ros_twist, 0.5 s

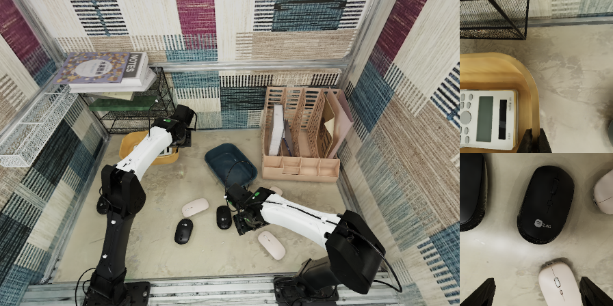R 203 -146 83, 22 -5 -98, 30 -95 11, 77. L 540 146 158, 54 20 -82, 9 -98 -18, 5. Camera -115 -65 875, 63 -1 -78, -3 -100 -1

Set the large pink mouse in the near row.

right_twist: {linear: {x: -0.049, y: -0.077, z: -0.011}, angular: {x: -0.02, y: 0.22, z: 0.28}}
right_gripper: {position: 0.077}
left_twist: {linear: {x: 0.000, y: 0.000, z: 0.000}, angular: {x: 0.00, y: 0.00, z: 0.00}}
left_gripper: {position: 0.000}
